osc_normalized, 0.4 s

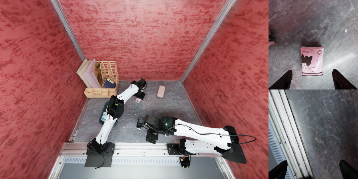R 91 -53 131, 5 23 -97, 97 -25 -1, 89. L 443 3 71, 22 -11 -97, -49 -87 -1, 70. Camera -50 58 797, 63 -1 -77, 0 -100 1

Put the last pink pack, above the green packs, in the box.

[0.000, 0.000, 0.000, 0.000, 0.000, 0.000, -1.00, 0.014, -0.014, -0.204, 0.001, 0.004, 0.002, -0.58]
